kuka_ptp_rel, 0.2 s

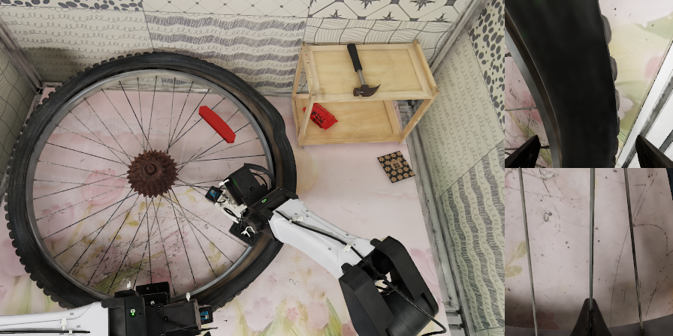R joints 40 101 66 -36 2 -24, 300 -68 61, 25 17 -95, 86 -49 14, 3. L joints -77 79 43 -52 -15 5, 87 108 55, 22 1 -97, -96 -14 -22, 92. Camera 5 -56 881, 48 -3 -88, 2 -100 4

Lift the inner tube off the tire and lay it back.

R: PTP_REL {A1 -4.72, A2 5.31, A3 9.10, A4 -4.55, A5 -2.58, A6 -13.44}
R: GRIP(0.0)
L: PTP_REL {A1 1.17, A2 0.06, A3 -0.19, A4 0.48, A5 0.10, A6 1.72}
L: GRIP(93.0)
